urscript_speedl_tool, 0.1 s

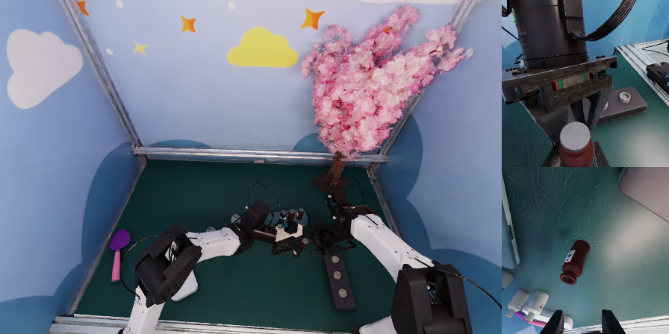R 202 757 334, -40 91 6, 44 25 -86, 32. L 165 720 330, 95 25 -16, -18 8 -98, 25. Camera 860, 0 73 68, 100 0 0

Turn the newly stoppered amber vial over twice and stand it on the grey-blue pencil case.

speedl(in_tool([-0.046, -0.067, 0.016, 0.44, -0.11, -0.16]), a=5) # right
rq_move(165) # right
speedl(in_tool([-0.002, -0.024, -0.138, -0.46, 0.17, -0.05]), a=5) # left
rq_move(255) # left
